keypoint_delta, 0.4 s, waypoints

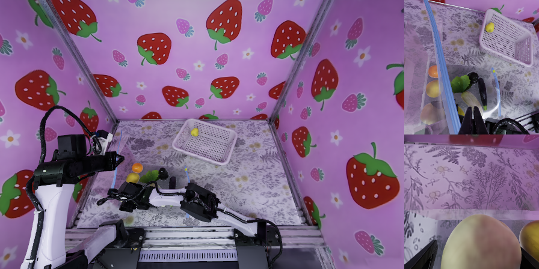R -393 866 288, -71 67 24, 17 -17 97, 86. L -328 580 345, 35 72 60, 93 -34 -13, 3. Camera 900, 0 78 63, 100 0 0

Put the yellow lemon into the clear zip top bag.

R562409486498500495499499504 L500501500496502500504498499
